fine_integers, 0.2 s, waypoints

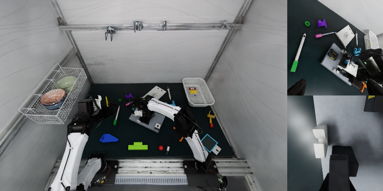R 284 23 66, -1 -1 -100, 90 -45 0, 14. L 265 242 257, 72 -40 -56, 4 -79 61, 95. Camera -134 37 862, 65 1 -76, 0 -100 -1
28351,2321,6593,26629,16502,-205,1409,26474,24214,25695,23252,3855,9715,9480

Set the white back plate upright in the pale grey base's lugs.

26470,526,6408,25582,18073,-167,0,26474,24213,25699,23240,3845,9734,9480
